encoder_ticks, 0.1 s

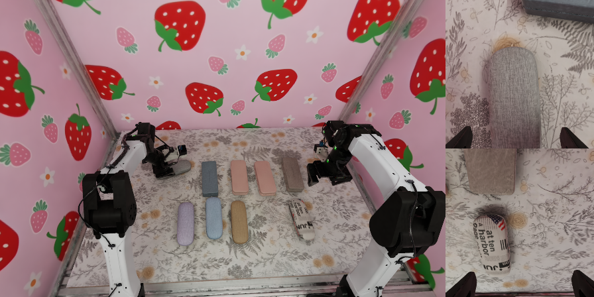R joints 0 108 100 -83 1 -1, 346 -311 152, -1 0 -100, 0 -100 0, 85. L joints 1 127 105 -49 19 75, 498 259 71, 30 -33 -90, -94 -27 -21, 79. Camera -43 74 805, 65 -4 -76, -4 -100 2
2049,3276,3184,1104,2057,2034,85,2054,3488,3240,1485,2268,2898,79

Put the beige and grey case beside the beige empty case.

2049,3276,3184,1104,2057,2034,86,2053,3482,3237,1483,2266,2894,79
